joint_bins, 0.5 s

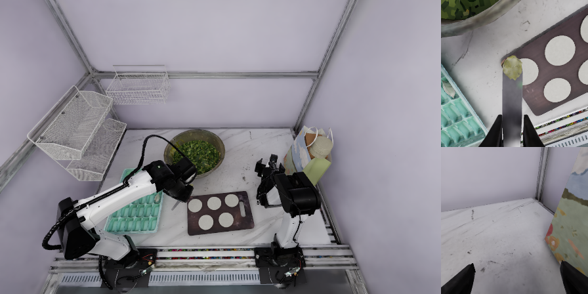R joints 6 105 24 68 25 4, 412 -328 83, 92 -33 -19, -33 -94 2, 93. L joints -49 85 76 -70 -6 -23, 205 90 155, 19 -9 -98, -44 -90 0, 19. Camera -131 -60 876, 64 -1 -77, -1 -100 0

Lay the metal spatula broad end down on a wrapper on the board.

128 128 128 128 128 128 255 90 116 69 178 101 73 40
